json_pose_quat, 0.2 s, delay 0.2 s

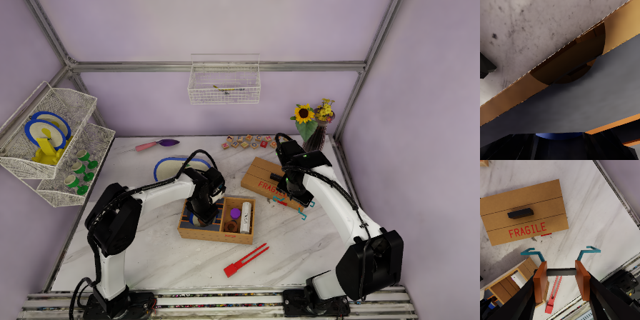R 281 -256 196, 23 -18 -95, -62 -78 0, 62. L 281 60 48, 2 -1 -100, -65 -76 0, 57. Camera -125 -61 881, 63 -2 -77, -2 -100 0
{"right": {"position": [0.281, -0.256, 0.196], "rotation": [0.048, 0.934, -0.325, 0.143], "gripper": 0.062}, "left": {"position": [0.281, 0.060, 0.048], "rotation": [0.001, 0.938, -0.345, 0.009], "gripper": 0.057}}

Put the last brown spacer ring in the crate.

{"right": {"gripper": 0.061}, "left": {"gripper": 0.034}}
